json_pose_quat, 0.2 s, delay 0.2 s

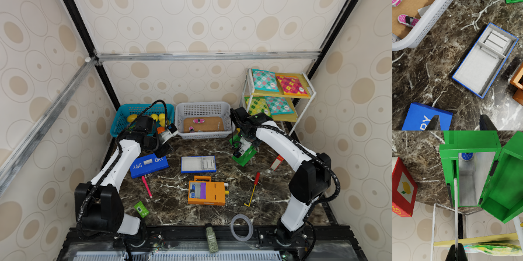R 385 -217 198, 41 -41 -81, 71 70 1, 1. L 341 186 189, 37 -51 -78, -81 -59 1, 37. Camera -122 65 875, 64 0 -77, 0 -100 0
{"right": {"position": [0.385, -0.217, 0.198], "rotation": [0.283, 0.370, 0.878, -0.116], "gripper": 0.001}, "left": {"position": [0.341, 0.186, 0.189], "rotation": [0.154, 0.840, -0.427, 0.297], "gripper": 0.037}}

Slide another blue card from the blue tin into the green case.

{"right": {"position": [0.384, -0.218, 0.192], "rotation": [0.278, 0.368, 0.879, -0.121], "gripper": 0.000}, "left": {"position": [0.341, 0.185, 0.189]}}
